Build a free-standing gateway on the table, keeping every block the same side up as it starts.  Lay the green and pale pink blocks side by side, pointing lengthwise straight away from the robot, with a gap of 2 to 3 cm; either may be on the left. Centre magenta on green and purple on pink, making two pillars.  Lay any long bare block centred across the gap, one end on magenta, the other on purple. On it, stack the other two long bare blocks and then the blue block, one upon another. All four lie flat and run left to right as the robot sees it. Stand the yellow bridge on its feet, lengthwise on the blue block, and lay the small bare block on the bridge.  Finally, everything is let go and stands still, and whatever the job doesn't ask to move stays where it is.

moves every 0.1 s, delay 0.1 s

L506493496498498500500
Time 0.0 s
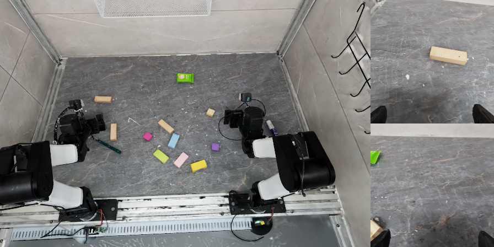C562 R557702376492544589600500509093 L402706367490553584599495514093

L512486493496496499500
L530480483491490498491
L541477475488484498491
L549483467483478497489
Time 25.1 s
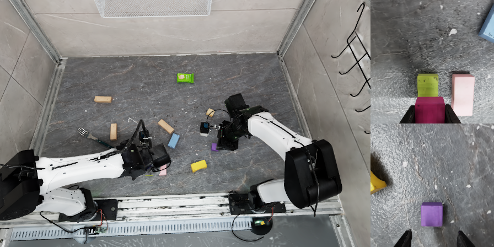C562 R535706337467595502513502599048 L467705315500595532600498505029

L496499500
L497499499
hold
hold
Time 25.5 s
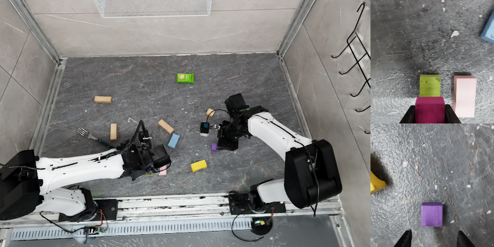C562 R535706337467595502513502599048 L467705315499595532600500506029

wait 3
L502499500
L502499500
L502499500
hold
hold
R494507500 L501506502
R487514499 L501512503
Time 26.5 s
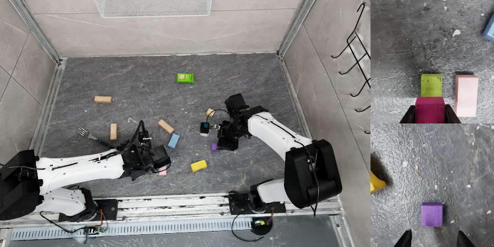C562 R535706337467595502513502599048 L466705315498595532600500506029

R489520499 L500517502
R493522501 L500520502
R498522504 L501517502
R499520505 L502513502
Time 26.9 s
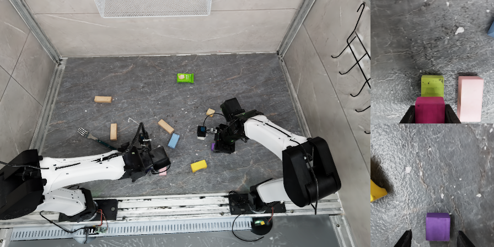C562 R533711335467594502512503599048 L466709314498595532600500506029

R499517505 L502509502
R499514504 L501507501
R499510503 L499507501
R500507503 L498507500
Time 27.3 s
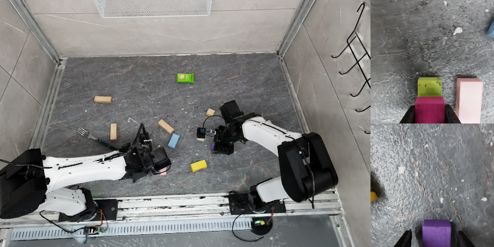C562 R533714336467594503512502599048 L467709315499595533600499506029

R500506501 L498507500
R500506501 L498506500
R500506500 L500503501500501501520
R501506500 L500501501500501500520
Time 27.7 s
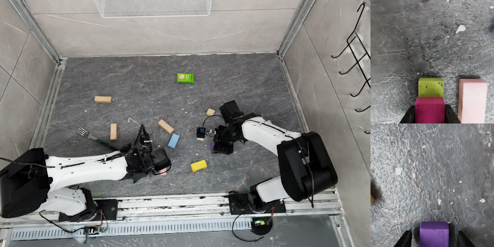C562 R532715336467594503513502599048 L466711315498595532600500505033

R500503500500501499471 L500491501500501500515
R501501500500501499471 L499481500
R500491500500500499485 L499458500
R501481500500500499492 L502437501
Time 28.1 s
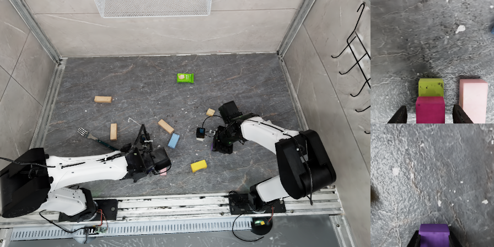C562 R532716337467594503513502599028 L466709315497595532600501504048

R487465494500498499492 L485440518500499498500
R472451491501497500492 L462457532499498501500
R450453483501495501490 L440485542497498504500
R439463475500496501490 L440499544497501504500
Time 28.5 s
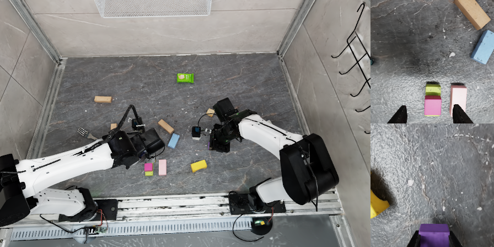C562 R523706334467594502507500600028 L458693326497594534599498513048

R433477469498497499490 L446508546497505502500
R431483471498498499490 L452511549499507499500
R430490477498500499490 L459513553501508497495
R429493480499501499490 L463518555501509497495
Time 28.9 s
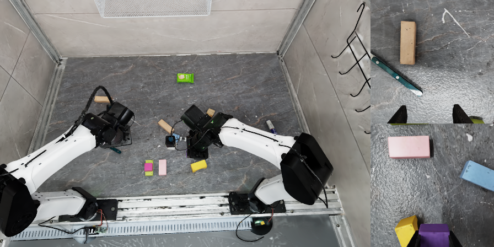C562 R500701322469595497495502600028 L435697341492595529598502519047

R441500486500501500490 L474520546502510497500
R450504491502502502490 L484519539503509496500
R470507499502503503490 L497512528505508496500
R481506505502503503490 L503510520505507496500
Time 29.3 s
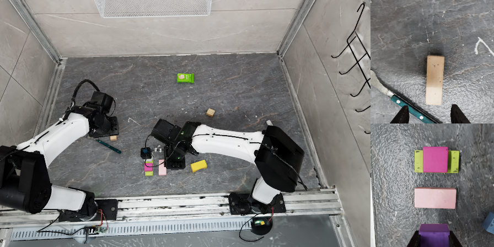C562 R485705314472596495493504600028 L424705351493596527599503515044

R486500508503502504490 L507505513505505496500
R489496507503502504490 L507501509504503497500
R491494506502501504490 L506497508504502497500
R493495504502500503490 L506497507503501497500
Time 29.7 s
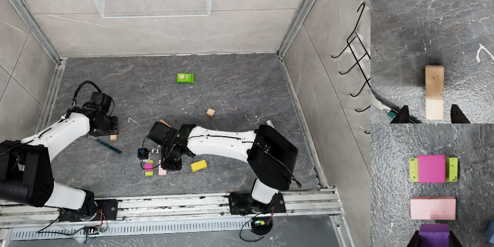C562 R484706315471596496495503600028 L425707353495596529599502512044

R494495504502500503490 L506497506503501497500
R494495504 L505498505502501497500
R495495503 L505498504502501498500
R496496502 L503498503
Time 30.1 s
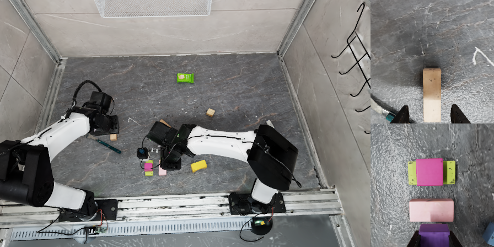C562 R483706316470595497495502600028 L425707354496595531599500511044

R497496502 L502498502
R498496502
R498497501
R498497501
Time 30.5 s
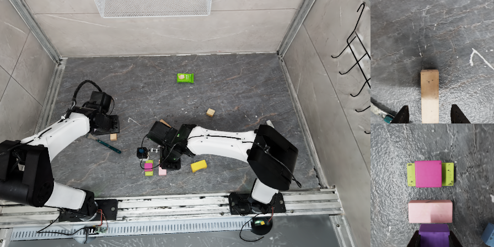C562 R482706316469595497495501600028 L426707354497595531599499511044

R498497501
R499497501
R499498500
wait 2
R493499497
R485499494
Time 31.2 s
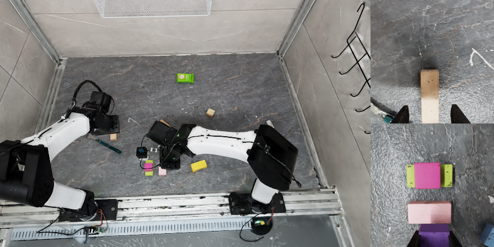C562 R482705316468595498495501600028 L426707354497595531599499511044

R487505494 L500509501
R493514496 L500518502500499500500
R502523499498502497490 L499525501
R504527500498501496490 L499529498
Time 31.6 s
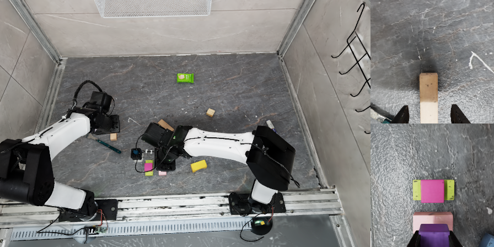C562 R477704315465594499494499600028 L426710355497595531599499511044

R506526499498501496490 L499521499
R507524498498501496490 L500514501
R507519498498501497490 L500508501
R507516498498501497490 L499507499
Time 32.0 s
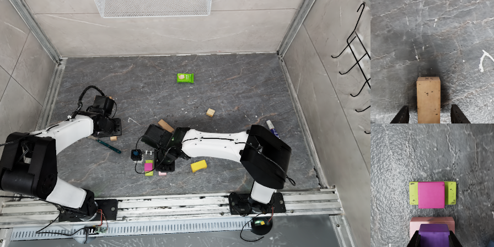C562 R477707315466594499494499600028 L426714355497595532599499511044

R507515498498501497490 L499507497
R508515498498501496490 L498507496
R508515497498501496490 L498507495
R508515497498501496490 L498507495
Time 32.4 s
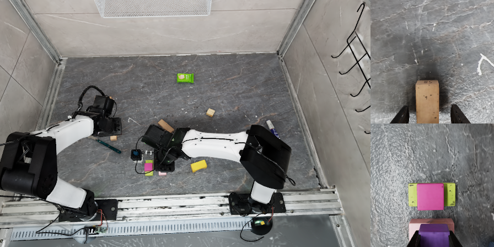C562 R477708315465594499495499600028 L426714356497595533599499511044

R507513498498501496520 L499506496499499500471
R505508499499500498520 L499503498499499500471
R502492500499500499514 L500491499500499500485
R501480500 L500482500500499500492
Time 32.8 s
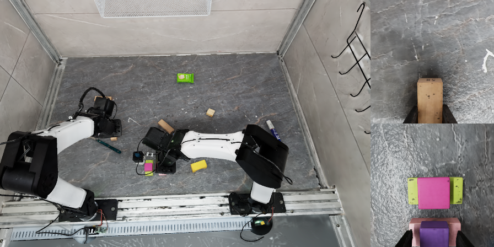C562 R478711314468595497495501600047 L426716354497595531599499511023

R505458501500502500500 L506464494500507500492
R507438503500505501500 L511446490501514500492
R531440511501517502500 L526443480502528499490
R555452518501528502500 L539452468501541499490
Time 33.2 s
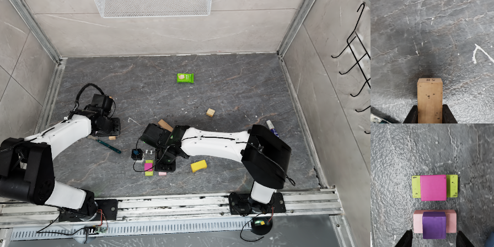C562 R479700316468595499499501600047 L428705353500594533600499502024

R577473522500536499500 L547471455498550501490
R583489522498539497500 L548481451496554501490
R580495522498538497500 L549487449497555501490
R578495523499537499500 L548490448498555501490
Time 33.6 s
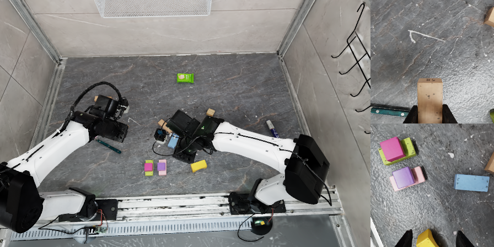C562 R506694325471595513542501591047 L446697340517595528585500447024

R578494523500535500500 L549492447499555500490
R577494522500534500500 L548494447499554500490
R577495521500531499500 L547498448498554500490
R576497520500528499500 L547500449499553500490
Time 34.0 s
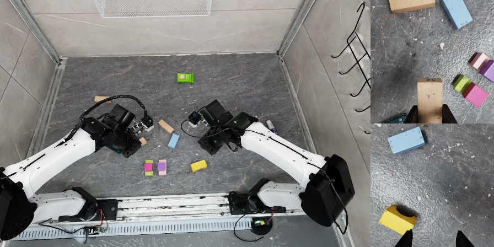C562 R528693334476594523571501570047 L461697326527595516550500413024

R576498518499524499500 L540505458499546499490
R573498517500519499500 L534506468499539498490
R556497512500510500500 L523505482500526497490
R540497507500502501500 L517505491501517496490
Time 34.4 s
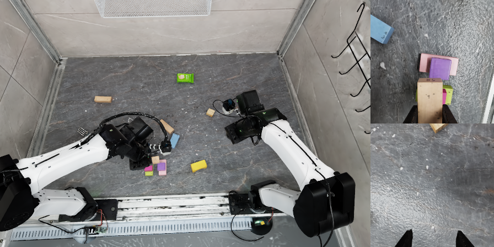C562 R555694343487595529590500543047 L471702315528596501510498400024

R518497502500496501500 L513500496501510495490
R504497499499494502500 L509498497500506496490
R497495499500494502500 L506498496499504497490
R496494498500495502500 L505498495499503498490
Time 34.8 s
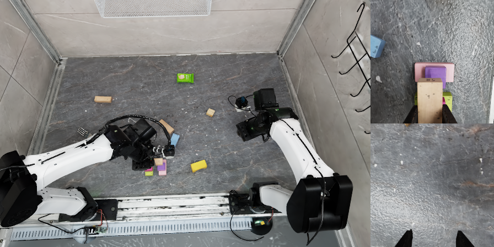C562 R559694344486595528590500544047 L472702315530595501505500400023

R497494499500497501500 L504498495499503498490
R497494499 L504498495499503498490
R498494500 L503498496499502498490
R498495501 L502498497
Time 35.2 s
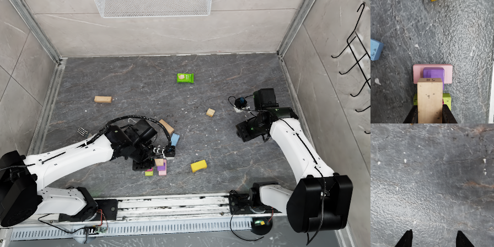C562 R558694343485595527589501546047 L473702315531595500503499400023

R499497500 L501498498
hold
hold
hold
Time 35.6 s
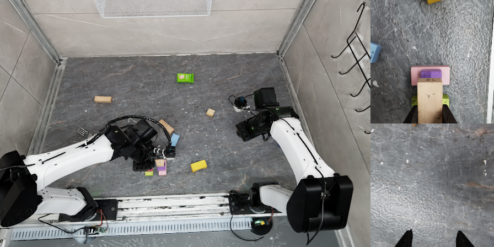C562 R558693343484595527588501547047 L473702314531595499503499400023

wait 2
R492492503501498500500 L501505500
R484486505501497500500 L502511500
R461488511501494500500 L502514500
R443496514499493500500 L502514502
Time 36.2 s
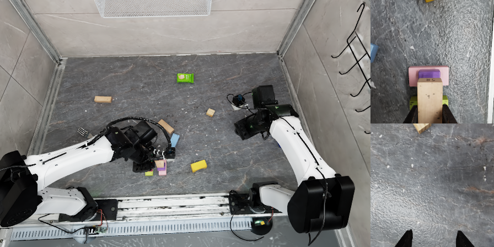C562 R552688345482594529586500552047 L473704313532595499502499400023

R431509517497493499500 L502511503
R429513522499496499500 L502509503
R428514527502497499500 L502507503
R427513530504497500500 L502506503
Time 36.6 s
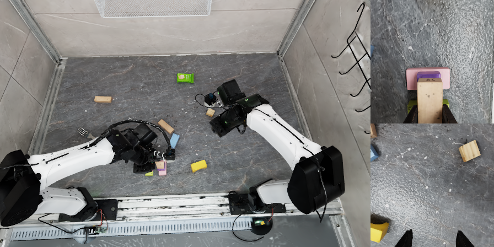C562 R524692348479596520576503565047 L474706314533595500502500400023

R426515532504497500500 L501505502
R425517532504497500500 L500505501
R425520531504496500500 L500505501
R426523529504495501500 L500505501
